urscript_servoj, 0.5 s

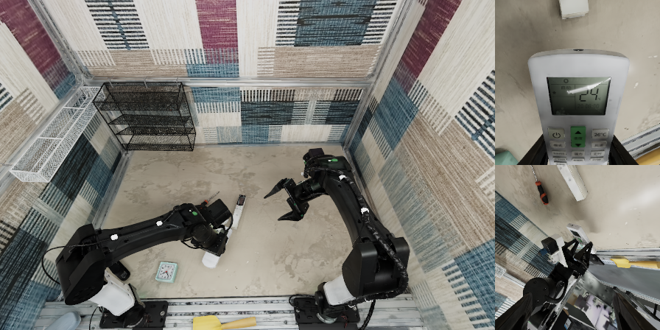R joints 8 86 82 -82 -48 50, 249 -148 239, -6 74 -67, -68 -52 -52, 77. L joints -53 92 64 -53 3 -29, 183 52 86, 4 -16 -99, -41 -90 13, 54. Camera -114 -61 890, 64 0 -77, -2 -100 -1
servoj([0.1346, 1.4961, 1.4253, -1.4239, -0.8373, 0.8725]) # right
rq_move(43) # right
servoj([-0.9194, 1.5989, 1.1138, -0.9205, 0.0541, -0.4986]) # left
rq_move(106) # left

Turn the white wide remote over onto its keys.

servoj([0.1346, 1.4961, 1.4253, -1.4239, -0.8359, 0.8725]) # right
rq_move(46) # right
servoj([-0.7200, 1.2842, 0.8567, -0.5427, 0.2141, -0.1483]) # left
rq_move(140) # left
